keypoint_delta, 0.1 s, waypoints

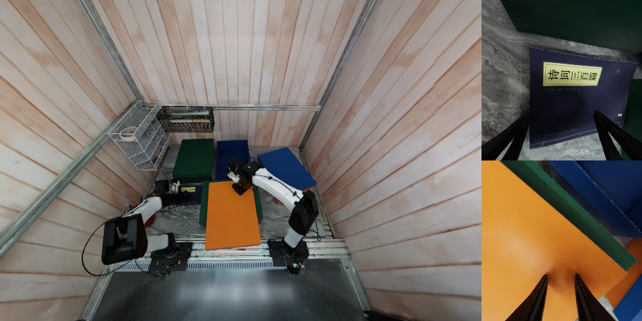R -1 706 380, -17 97 18, 71 0 70, 40. L -366 843 395, 19 86 47, 96 -26 9, 89. Camera 874, 0 77 64, 100 0 0

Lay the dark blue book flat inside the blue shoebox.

R501523499523505482516505476 L478499495496504496505501497
